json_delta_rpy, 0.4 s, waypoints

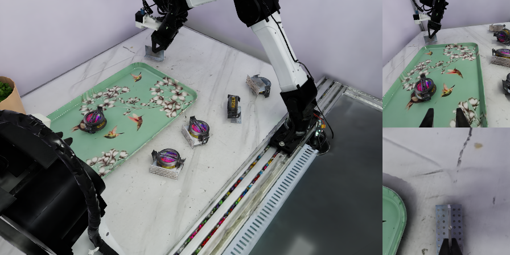R 560 -284 51, 49 19 -85, 36 -93 -1, 2. L 341 207 158, 24 -95 -18, -96 -20 -19, 18. Camera -127 331 648, 43 -51 -75, -76 -65 1

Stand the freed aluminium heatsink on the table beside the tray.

{"right": {"position": {"x": -5.4, "y": -7.7, "z": -17.8}, "rotation": {"roll": -1.5, "pitch": 2.0, "yaw": -0.6}, "grip": 0.00}, "left": {"position": {"x": -3.1, "y": 1.0, "z": -1.7}, "rotation": {"roll": -1.8, "pitch": 2.4, "yaw": 0.0}}}
